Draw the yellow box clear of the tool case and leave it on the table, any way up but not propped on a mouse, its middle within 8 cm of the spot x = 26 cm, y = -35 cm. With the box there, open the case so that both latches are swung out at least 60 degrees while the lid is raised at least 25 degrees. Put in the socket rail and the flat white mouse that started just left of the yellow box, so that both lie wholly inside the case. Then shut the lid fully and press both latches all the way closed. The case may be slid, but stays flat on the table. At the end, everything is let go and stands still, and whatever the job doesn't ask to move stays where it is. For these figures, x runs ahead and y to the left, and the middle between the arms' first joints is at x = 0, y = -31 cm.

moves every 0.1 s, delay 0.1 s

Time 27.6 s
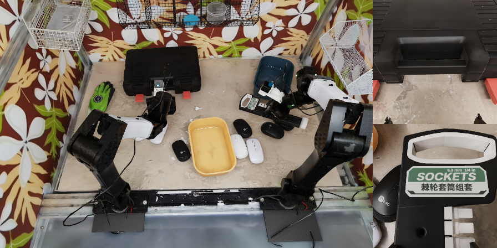C559 R575700381452583528552502586056 L470694404498549587600500503065

R498467496510494505490 L500502499
R498468496510494505490 L500502499
R496469497510495504490
R494470499510496504490
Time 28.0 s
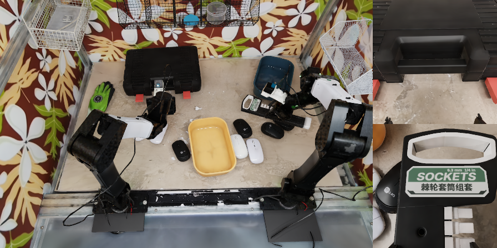C559 R577699379450583526548501588056 L470694404497550587600500503065

R493470501509497505490
R493471503509498505490
R493471504509498505490
R493475504509499504490
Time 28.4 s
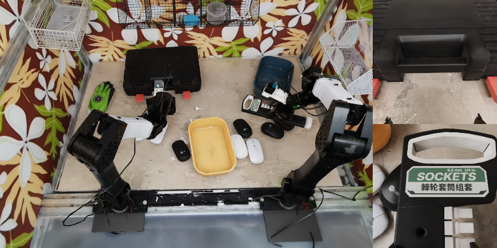C559 R577697379449582527546500589056 L470695404497550586600500503065

R494483502506499503490
R497492500502500502490
hold
R500502501
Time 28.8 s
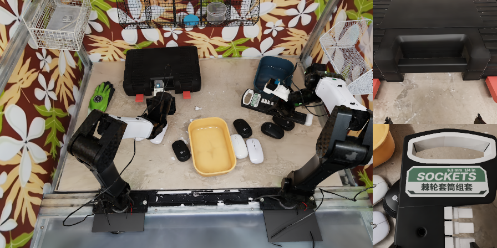C559 R575691380446578532545495589056 L470695404497550586600500503065

R501503501
R501503501
R501503501
R501503501
R501503501
R500503500
R500502500
hold
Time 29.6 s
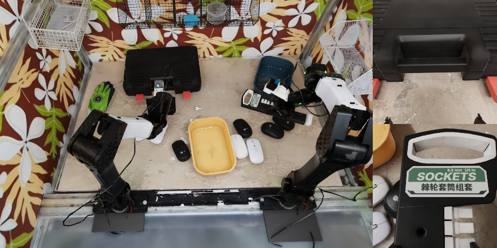C559 R575691380446578531545496589056 L470695404497550586600500503065

hold
L500503515502500500500
L499506529503499500500
L499509543505499500500
L501508551507500500500
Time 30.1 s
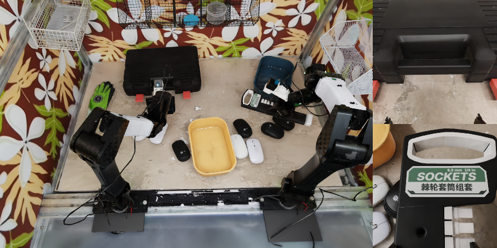C559 R575691380446578531545496589056 L469697407496551586600500504065

L503503550508501499500
L504500548508501499500
L504500541507501499500
L504502535506501499500
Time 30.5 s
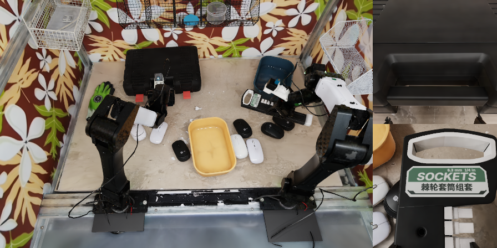C559 R575691380446578531546497589056 L468701421495548588600500505065

L503506530504501500500
L502508529503501500500
L502509526
L502510523
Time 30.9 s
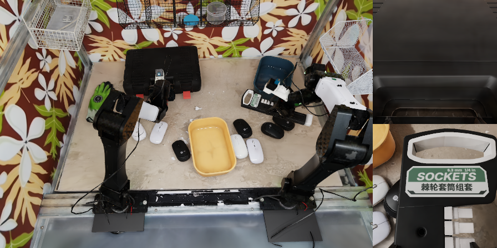C559 R575691380446578531546496589056 L468703429496546589600499505065

L502507516
L502504511
L502504507
L501504507
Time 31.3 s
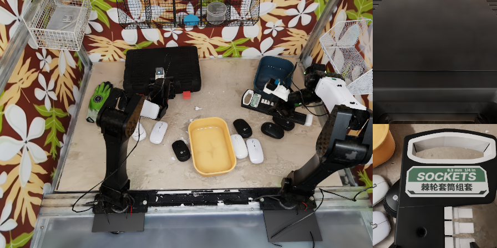C559 R575692380446578531546496589056 L469704432496545589600499505065

L501504507501501501531
L502504507501501501531
L501505505501500501516
L502504505501501500515
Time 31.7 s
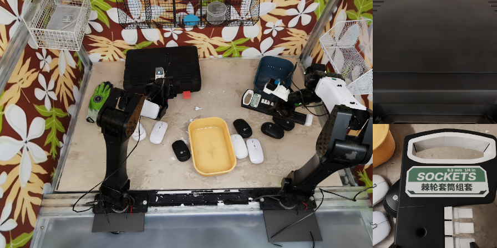C559 R575692380446578531546496589056 L468704432495544589600499506080

L502504505501501500515
L502504505501501500515
L502504505501501500515
L502504505501501500515
L508503500501504500515
L515501496501507500515
L520500492501510500515
L526498488501513500515
L529498484500516500515
L536497480500518500515
L542496476499521501515
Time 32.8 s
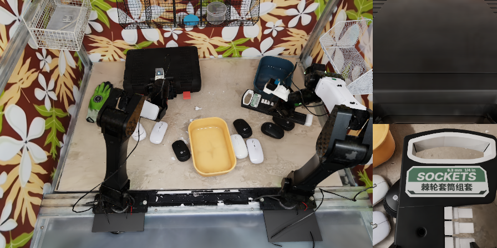C559 R575692380446578531546496589056 L468704432496543590600499504080

L548496473498523501515
L553495471498524501515
L558495469498525501515
L560495469498524500515
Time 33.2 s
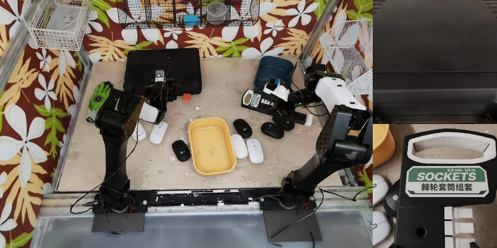C559 R575692380446578531546496589056 L469704428500543590600500501080

L561495468499523500515
L561495468499523500515
L561495467499522500514
L561494467499522500514
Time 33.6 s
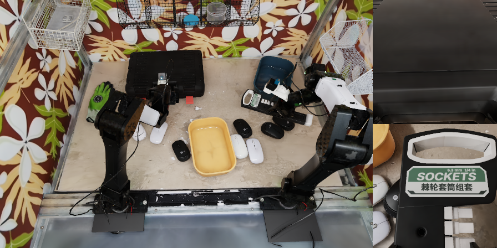C559 R575692380446578531546496589056 L473704425501543590600500498081

L561494467499522500514
L561494467499522500514
L560494467499522500514
L560494466499522500514
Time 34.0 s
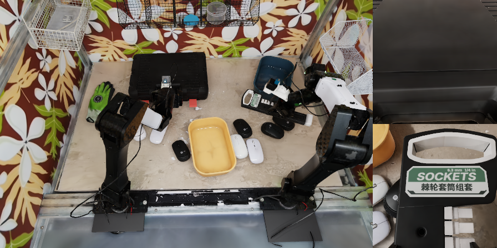C559 R575692380446578531546496589056 L477704420503543590600500497081

L559494466499522500514
L559494466499522500514
L559494466499522500514
L558494465499522500514
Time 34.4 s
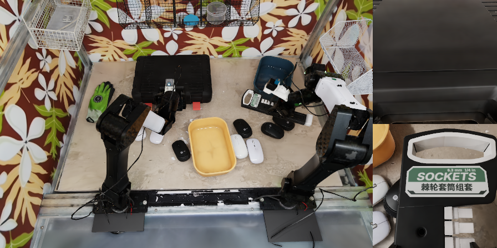C559 R575692380446578531546496589056 L481704416504543590600500496081

L558494465499521500514
L557494466499521500514
L555494467499521501514
L552494469499521501514
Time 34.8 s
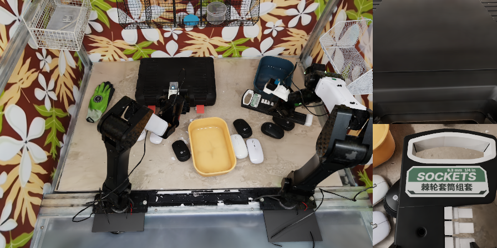C559 R575692380446578531546496589056 L486704412505543590600500495081

L548494473499521501514
L547494473499521501514
L548494473499521501514
L549494471499521501514
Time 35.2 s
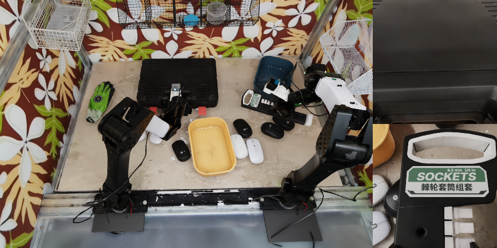C559 R575692380446578531546496589056 L487704410505543590600500494081

L549494471499521501514
L548494473499521501514
L546494475499521501514
L544494476499520501514
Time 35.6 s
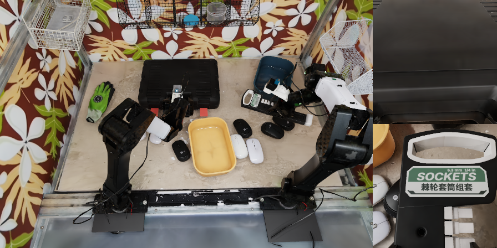C559 R575692380446578531546496589056 L489704408506543590600499494081

L543494477499520501514
L543494477499520501514
L543494477499520501514
L543494477499520501514
L543494477499520501514
L531496485499514501514
L518498492499508501514
L507499499499502501514
L496501506499497501514
L497501506499497501496
L498501505
L501501504
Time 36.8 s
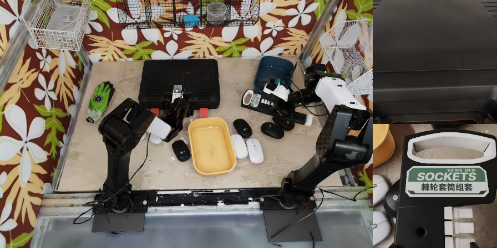C559 R575692380446578531546496589056 L489704409506543590600500494080

L500501502
L501501502
L501501501
hold
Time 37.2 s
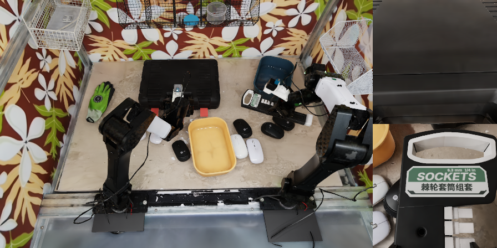C559 R575692380446578531546496589056 L489704409505543590600500494079

hold
hold
hold
L501501500500500499517
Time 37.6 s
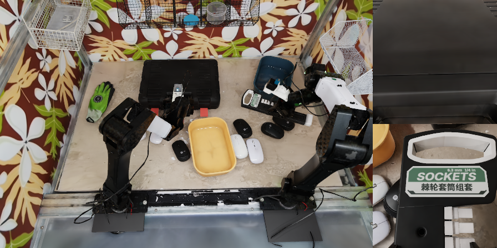C559 R575692380446578531546496589056 L489704409504544590600501495079

L501501500500500499517
L501500500500500499516
L501500500500500499516
L500501500500500499516
L500501500500500499516
L501501500500500499516
L501487501499500499516
L501473502499500499516
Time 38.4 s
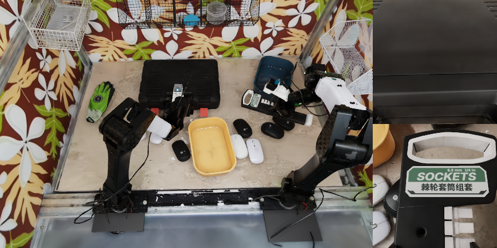C559 R575692380446578531546496589056 L489704409504544590600501495079

L501460505498500499516
L501448508500500499516
L501439512501501499516
L501432515504501499516
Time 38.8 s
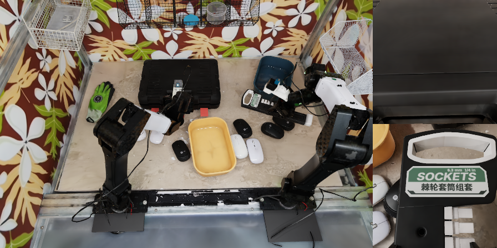C559 R575692380446578531546496589056 L489701410504551586600501495079

R486501505502499500490 L501428519506501499516
R472502509503497500490 L501424521509500499516
R469502510503497500490 L501428520511500499516
R465504511504498500490 L500426522512500498516
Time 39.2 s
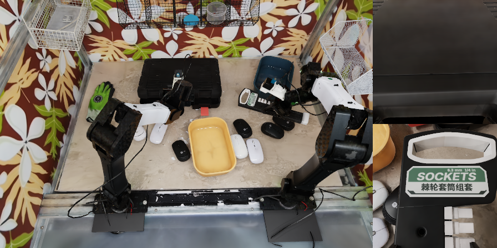C559 R570691381445578531543495590056 L489693413503557582600501495079

R466504513504500500490 L499424525513500498516
R476504511503501500490 L499430522513500498516
R482501510503501500490 L498434520514500498516
R480503513504501500490 L498434523514500497516
